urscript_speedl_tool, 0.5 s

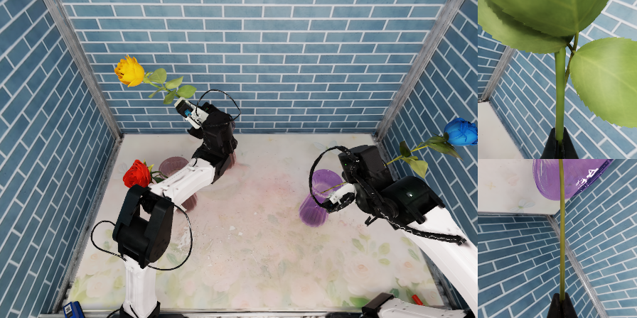R 325 568 418, 36 57 74, -62 -45 64, 2. L -141 533 643, -61 -9 79, 68 -58 45, 2. Camera 893, 0 77 64, 100 0 0

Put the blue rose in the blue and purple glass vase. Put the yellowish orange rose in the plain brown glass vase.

speedl(in_tool([0.061, 0.029, 0.048, 0.15, -0.01, -0.19]), a=5) # right
rq_move(255) # right
speedl(in_tool([-0.092, 0.018, -0.001, -0.01, -0.03, 0.27]), a=5) # left
rq_move(255) # left
